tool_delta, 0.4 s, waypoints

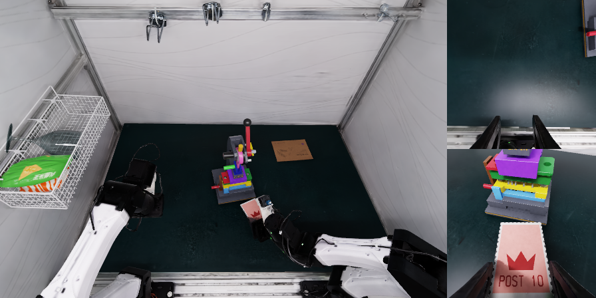R 132 805 355, -38 57 73, 90 4 44, 65. L -219 697 333, 0 94 34, 100 0 2, 40. Camera 877, 1 77 64, 100 -1 0

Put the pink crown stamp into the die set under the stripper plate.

R516471513482507507490 L500500500500500500501
